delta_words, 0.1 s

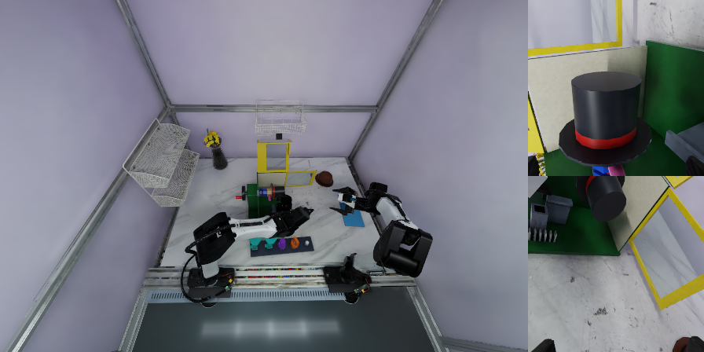R 344 713 426, -80 41 44, 24 -45 86, 79. L 93 738 420, -2 45 89, 1 89 -45, 93. Camera 892, 1 78 62, 100 -1 0

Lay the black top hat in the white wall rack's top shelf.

R tipaway 0 open 1 L left 1 up 1 away 7 tipaway 2 ccw 1 tipleft 1 open 1
